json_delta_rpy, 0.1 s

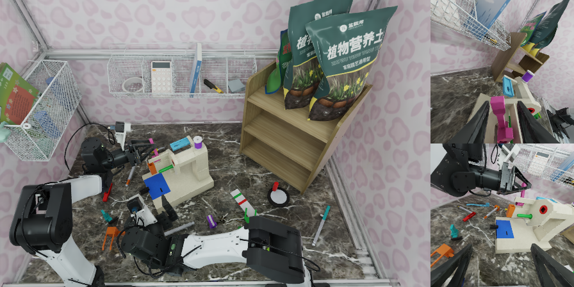R 219 153 175, 90 34 -27, 39 -90 19, 94. L 429 168 218, 47 -88 -1, -75 -41 52, 43. Camera -122 -55 879, 64 0 -77, -1 -100 -1

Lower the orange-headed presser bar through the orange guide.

{"left": {"position": {"x": -4.4, "y": 5.7, "z": -0.6}, "rotation": {"roll": 0.1, "pitch": 0.1, "yaw": -0.5}, "grip": 0.46}}
